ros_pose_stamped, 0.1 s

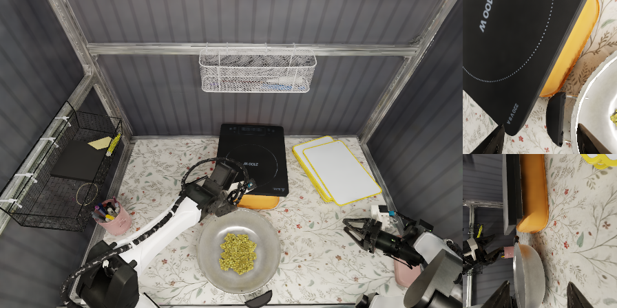R 251 -315 121, 59 73 -35, -12 -34 -93, 49. L 348 84 160, 52 -20 -83, -83 -36 -43, 64. Camera -43 62 878, 62 0 -78, 0 -100 -1
right_pose: {position: {x: 0.2511, y: -0.3147, z: 0.1214}, orientation: {x: -0.789, y: 0.227, z: -0.224, w: 0.526}}
right_gripper: {position: 0.0494}
left_pose: {position: {x: 0.3484, y: 0.0842, z: 0.1596}, orientation: {x: -0.775, y: 0.561, z: -0.282, w: 0.073}}
left_gripper: {position: 0.0645}

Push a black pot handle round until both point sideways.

right_pose: {position: {x: 0.2096, y: -0.2635, z: 0.1161}, orientation: {x: -0.799, y: 0.190, z: -0.159, w: 0.548}}
right_gripper: {position: 0.0500}
left_pose: {position: {x: 0.3385, y: 0.0696, z: 0.1507}, orientation: {x: -0.736, y: 0.628, z: -0.237, w: 0.087}}
left_gripper: {position: 0.0637}
